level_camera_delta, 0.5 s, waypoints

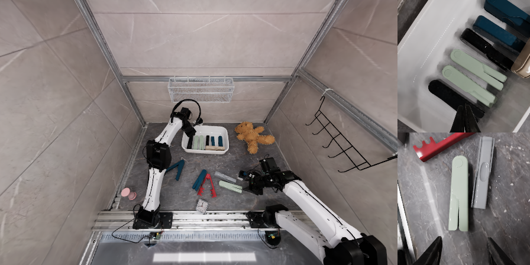R 270 715 208, -48 87 14, 30 2 95, 53. L -39 676 555, 38 90 22, 50 -1 -86, 0. Camera 801, 0 76 64, 100 0 0

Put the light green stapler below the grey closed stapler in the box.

R507505483501501499501 L505504512502509495500
